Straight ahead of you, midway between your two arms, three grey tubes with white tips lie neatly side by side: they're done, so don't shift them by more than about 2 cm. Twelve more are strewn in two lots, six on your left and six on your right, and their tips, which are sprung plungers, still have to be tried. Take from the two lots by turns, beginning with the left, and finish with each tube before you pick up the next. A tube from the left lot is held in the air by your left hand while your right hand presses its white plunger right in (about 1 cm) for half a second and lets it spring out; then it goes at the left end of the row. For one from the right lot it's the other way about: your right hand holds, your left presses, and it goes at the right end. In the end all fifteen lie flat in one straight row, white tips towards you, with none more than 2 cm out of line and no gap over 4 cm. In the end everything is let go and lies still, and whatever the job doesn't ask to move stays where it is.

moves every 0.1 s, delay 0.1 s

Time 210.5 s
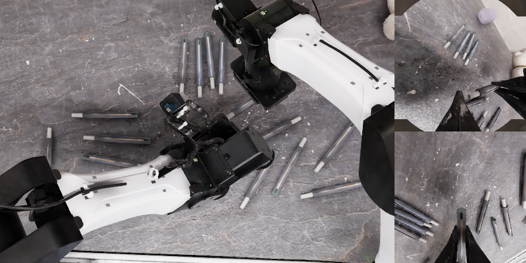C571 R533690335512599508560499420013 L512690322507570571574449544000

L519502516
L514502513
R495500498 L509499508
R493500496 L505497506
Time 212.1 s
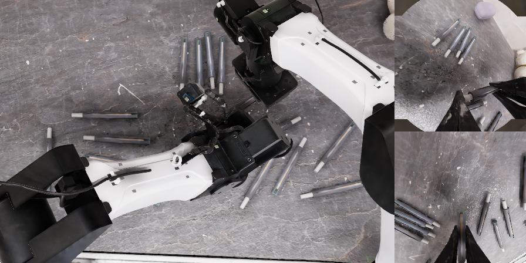C571 R534690337513599510559500419013 L517692326505571570575451544000

R500501497 L505497502
R500501497 L504497502
R499501497 L504497502
R499501497 L504497502
R499501497 L504497502
R499501497 L504497501
R499501497 L503497501
R499501497 L503497501
R499501497 L503497501
R499501497 L503497501
R499501497 L503497501
R499501497 L503497501
R499501497 L503497501
R499501497 L497497496
R499501497 L491497492
R499501497 L476497480
R499500497 L461496468500501500500
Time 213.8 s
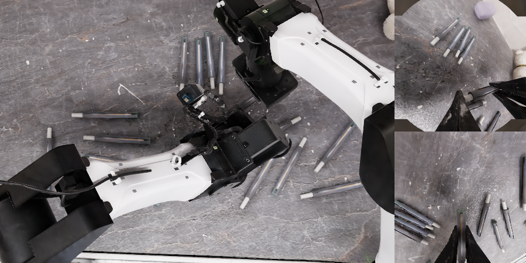C571 R534690337513599510559500419013 L518692326506571570575450544000

L449495460497506508500
R507499505502500497490 L445495460494511515500
R509498516504495496490 L437499455490523527500
R507498526505490497490 L424508447485533538500
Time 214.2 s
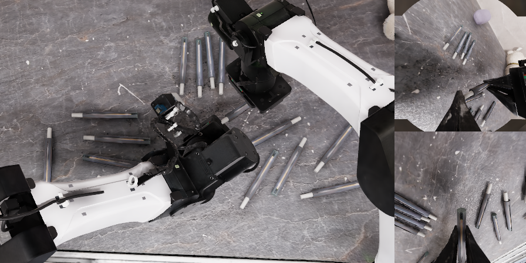C571 R530690333508600504561498421013 L508686319515568572575445537000

R501498538505480498490 L411516440482544547535
R497497548506473499490 L403521435480550552535
R496496554506467499490 L408527434479557553523
R498496556506464498490 L416532434478561553500
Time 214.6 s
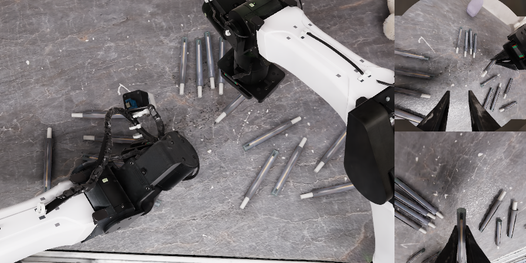C571 R527691338506600505574499432013 L493681311520573565593464511034

R498497556506462497490 L433536441477565550500
R498499555506461497490 L447538446476567548500
R500506550506463497490 L461537452476569543500
R502512546506466496490 L471530456477571538500
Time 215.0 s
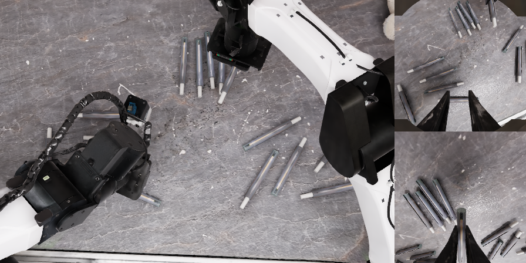C571 R521692354500600508595503468013 L476682303521585548588504453034

R507518537506474496490 L476524460478572531500
R509522532507481496490 L478522460478572527500
R511517526507489497490 L478521458478572522500
R511512525508495498490 L479519456478573518500
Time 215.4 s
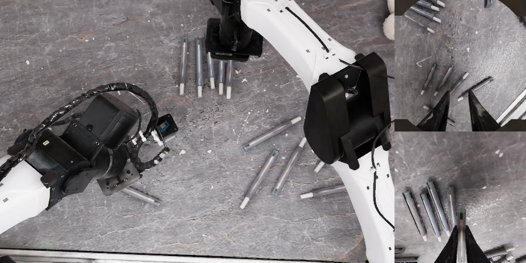C571 R519698359499600507600502495013 L474684303521593529539519410034

R512507524508499498490 L480520455479565514500
R513505523507501498490 L481520453479558511500
R513503523507502498490 L481524453480542509500
R514503522507503498490 L481527454480529507500
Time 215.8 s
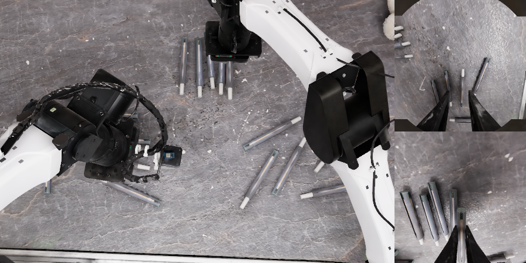C571 R519700360498600507600502500013 L473687303523596514485517403034

R514501522507503498490 L481524456481517507500
R514500522507503498490 L481521457482509507500
R513500519507503498490 L481518457483504507500
R509501514505502498490 L481516456482502507500
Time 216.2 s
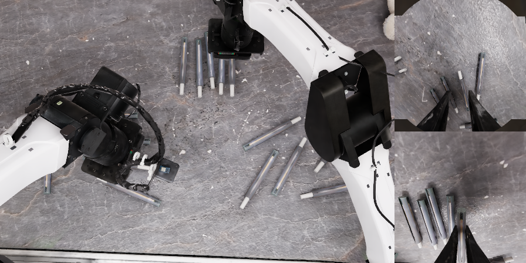C571 R521700363498600510600502499013 L473690303523597507462516409034

R504501507503501498490 L480515456482501507500
R500499502 L480514456482500507500
L480514456481500508500
L480514456481499508500
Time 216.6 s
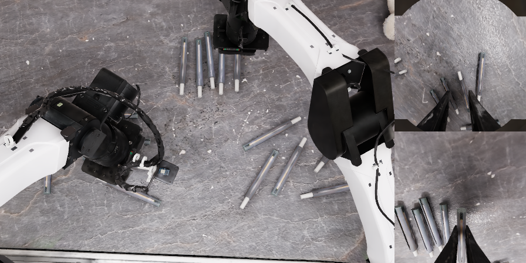C571 R523701365500599513600500497013 L473691303524597507460517410034

L481511460483499507500
L483508465485499507500
L486504472488500506500
L489500479491499505500
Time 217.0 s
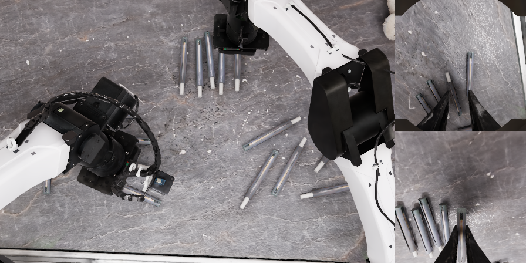C571 R523701365501599513600500497013 L471694297521598499460508409034

L491500484493499504500
L493499488494499503500
L496499491496500502500
L498499495
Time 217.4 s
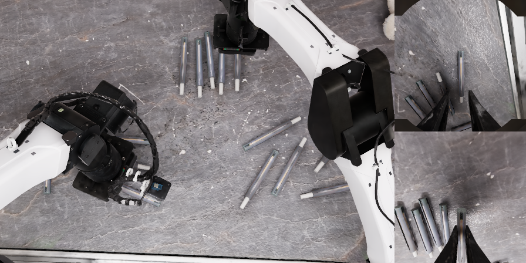C571 R523701365501599513600500497013 L468694293517598493460501408034

hold
L500498501
L501498502
L501499503
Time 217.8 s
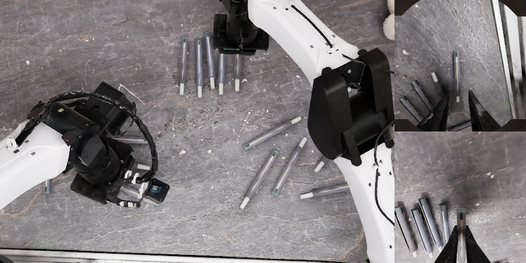C571 R523701365501599513600500497013 L468694292516598491460499408034

L501499503
L501499503
L501499503
L501499503
L501499503
L501499502
L501500502
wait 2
R499504500 L506507500
R499508499 L510514498
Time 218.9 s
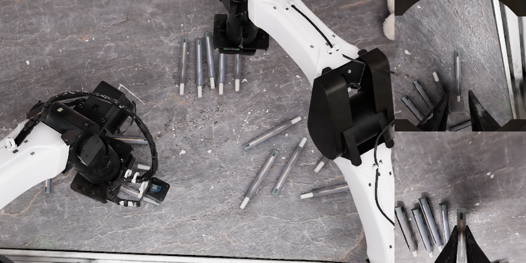C571 R523701365501599513600500497013 L468694292517598492460499408034

R500512499 L519520493
R500516498 L525527487498499501500
R501516498 L520527487498498501500
R500513499 L512525492498497501500
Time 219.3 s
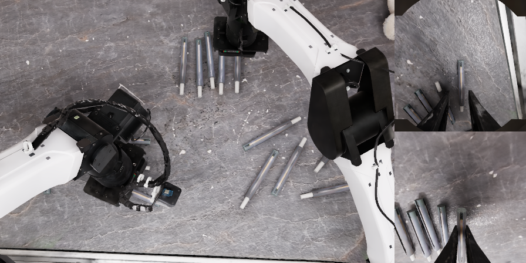C571 R523703365501599513600500497013 L474698291518598493458501409034

R499510500 L504521496499497501500
R500509499 L502519496
R500507499 L499515495
R500505499 L499512494
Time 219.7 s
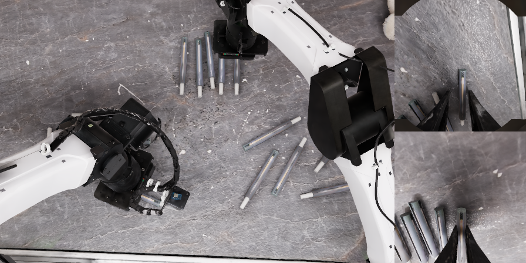C571 R523705365500599513600500497013 L476702291518598494460502408034

R500503499 L498510493498500502500
R500503499 L497510492497500502500
R500503499500500500514 L497510491497500503500
R500503499500500500513 L497510491497500503500
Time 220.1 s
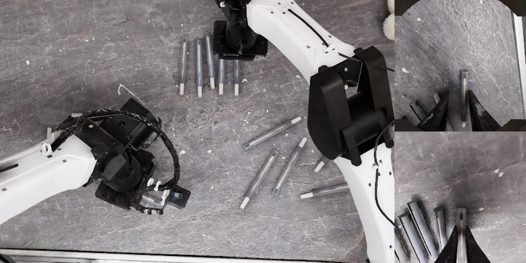C571 R523706365501599513600500497013 L476702291519598495461503408034

R500503499500500500511 L497508492497500502500
R497503499 L498504495
R497503499 L499501499
R497503499
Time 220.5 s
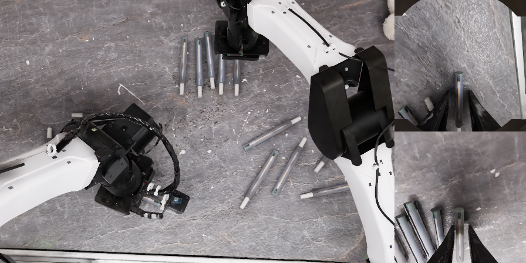C571 R524706365502599513600499497024 L476704289517598492461500408034

R498493499 L500500500500500500466
R497484499 L500500500500500500466
R497459499 L500500500500500500486
R498435499 L500500500500500500488
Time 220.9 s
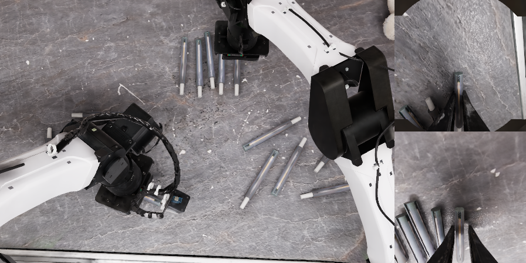C571 R524704365501599513600499497024 L476704290517598493461500408013

R499434499502499501500 L500492500500500500488
R504450492500499500500 L500485500500500500488
R512479480496501497500 L500467502500497501490
R514485478497502497500 L501449505500493501490
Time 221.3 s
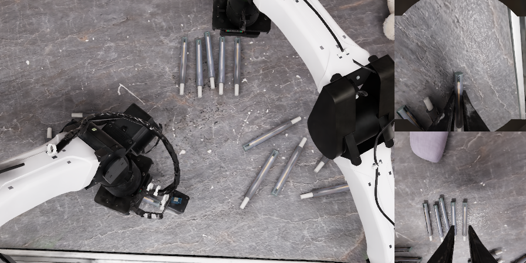C571 R522688368497598518600503497024 L475704289516598491461498408013

R519483474504506501500 L502448513500480503490
R522475474512510505500 L499459515497469506490
R515468474520514509476 L494479518493452510490
R504465482527516512476 L492491523492440513490
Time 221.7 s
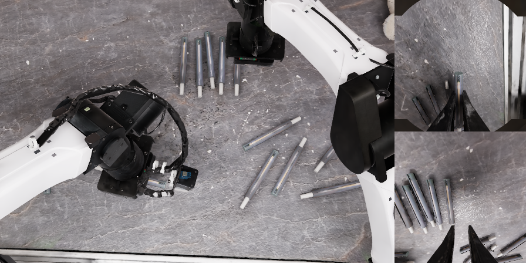C571 R530692353502600510600499491017 L479690294518598496479499402013

R491470483529517513491 L493498529493432513490
R485476480528518514500 L493498534496427513490
R482478479527519515500 L493496537499424512490
R484477479527520516500 L493494538501422512490
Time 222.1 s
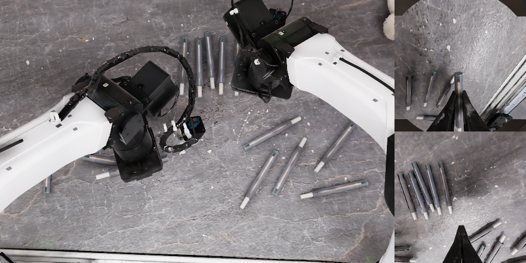C571 R530690341498596526598508480000 L480690301509599496532493405013

R485478479527520517500 L492495538502421511490
R487481479526521517500 L492495538504421510490
R485490478525521518500 L491496538506421509490
R483498478525521519500 L490496538507421509490
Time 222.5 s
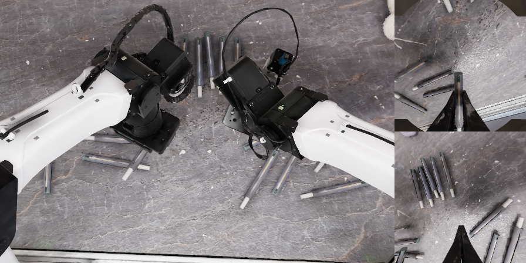C571 R526691326492588547592525469000 L482690314501600500591499459013

R476497481523520519500 L490495539509421509490
R470491486522519519500 L489495539510421508490
R458481502519516518500 L488495536511426508490
R453483513515514513500 L486495532512430507490
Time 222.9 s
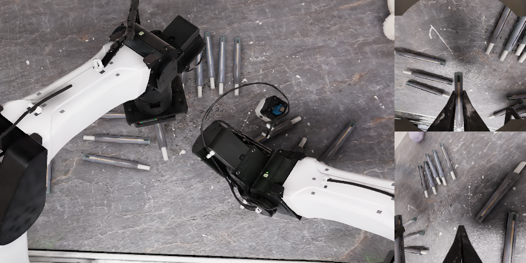C571 R517695314488578561584541464000 L484690326494600504595504532013

R460486520511511508500 L486496525510443507490
R464481522509508506500 L485496519509455506490
R480481517508506504500 L485496512506471506490
R491484512506504502500 L485495507504483506490
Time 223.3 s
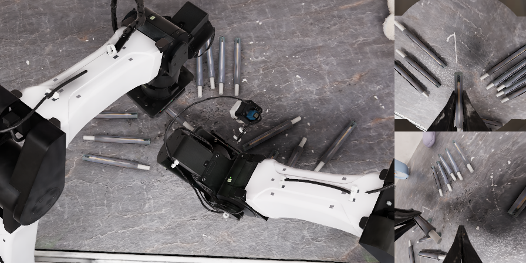C571 R505695318487573567577550461000 L484690333489599508566501575013

R498488507505503500500 L486495505502491505490
R499489506505503500500 L487496505502495505490
R499489506505503500500 L488496505501496505490
R499489506505503500500 L488496505501497505490
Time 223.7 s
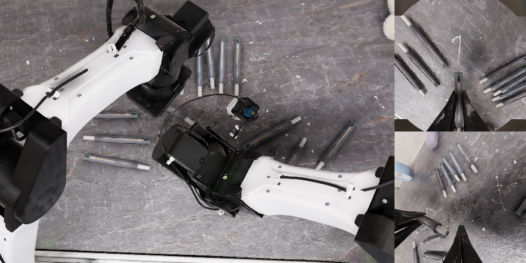C571 R504695319487572568576551460000 L484690334488599508559501581013

R498490505504502500500 L490497504501498504490
R498492503 L493498501500499503490
R500496501 L496499500
hold
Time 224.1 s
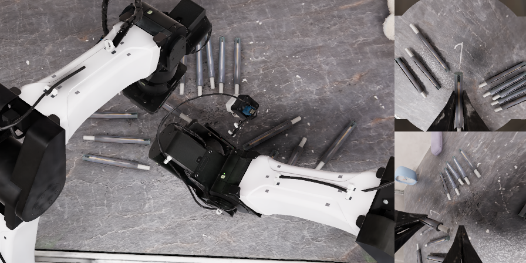C571 R504692320488569571575553461000 L481689335484598509556502583013

hold
hold
hold
hold
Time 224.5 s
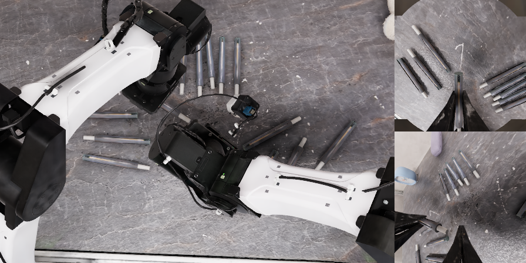C571 R504692320489569572575553461000 L481689335483598509556503583013

hold
R495500502
R491500505
R482500511
R476504515
R479506514
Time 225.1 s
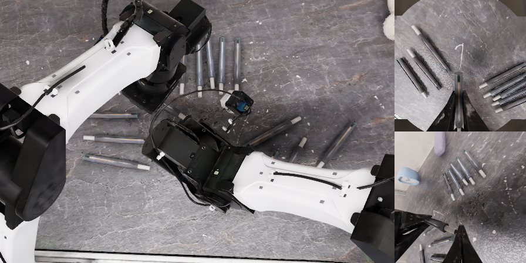C571 R500691322488568572575554461000 L480689335483598509556503583013

R484505512 L503500499
R491501509 L506501498
R493499507 L507501497
R495499505 L507501497
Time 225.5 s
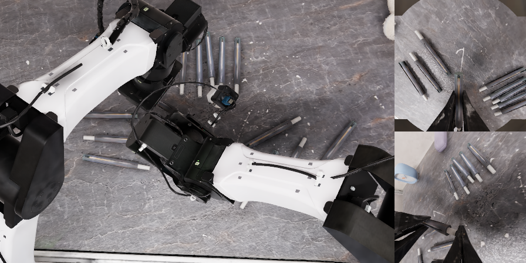C571 R496692324490570571576551460000 L479689336481598509555503584013

R494499505 L506500498
R494499506 L506500498
R494498506 L505500498
R494498505 L504500498
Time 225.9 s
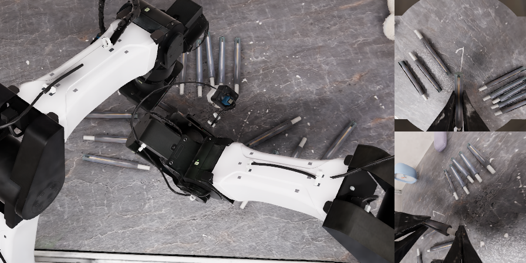C571 R496693324491570571576551460000 L479689336481598509555503583013

R495498504 L503500498
R495498504 L503501498
R495498503500499503500 L503501498
R494497502500499503500 L502500497
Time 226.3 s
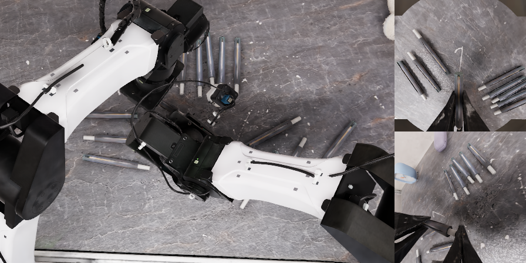C571 R496693325491570571577550460000 L479689336482598510555502583013

R494497502500499503500 L502500497
R495497502501499503500 L502500497
R494496501501500503500 L502500497
R495497501 L502500497
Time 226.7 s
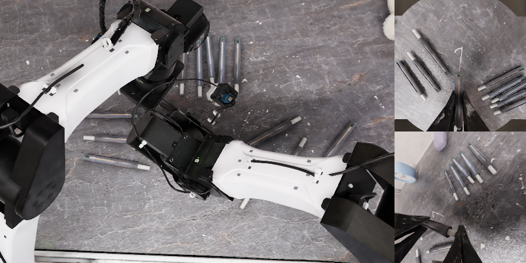C571 R496693325490570570577550460000 L479689336482598510555502583013

R495497501 L502500497
R495497501 L502500497
R495497501 L502500497
R496497501 L502500497
R502496497 L502501497
R509496493 L502500497
R526497483 L502500497
R542496474 L502501497
R555494470495504501500 L499500500500501501490
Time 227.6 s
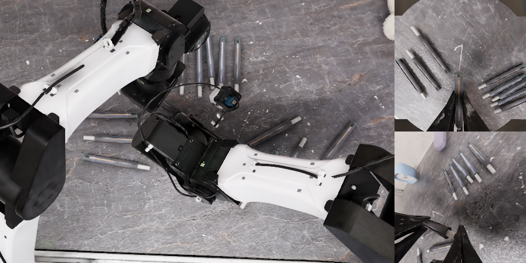C571 R498694324488569571575553461000 L481689335484598508556502583013

R559494471490507500500 L491499506502501503490
R569498470481513500500 L487499519503508505490
R586507465471517497500 L489499529504515504490
R604517459462522493535 L493499545504528503490
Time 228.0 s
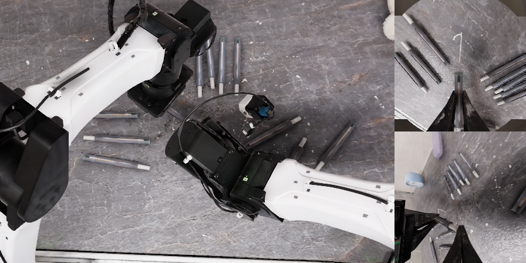C571 R506687319481569570567561458000 L484689333488599505559503580013

R613524450457524490535 L493500556504538503490
R616529441453526487524 L492501565504547503490
R618531434451527485500 L492502567505552504490
R612530430452526484500 L492508562505552505490
